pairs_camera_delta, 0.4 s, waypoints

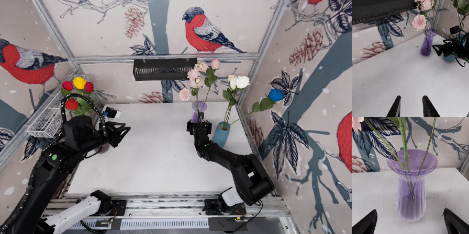R 137 28 870, 10 -56 82, 100 5 -8, 93. L -218 45 625, 55 -29 79, 80 45 -39, 30. Camera 871, -2 -64 -77

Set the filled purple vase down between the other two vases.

R: position x=+1 y=-22 z=+17 rotation rx=+1.0 ry=-0.7 rz=+0.1 grip=+1 | L: position x=+0 y=+0 z=+0 rotation rx=-0.8 ry=-0.3 rz=-0.3 grip=-1
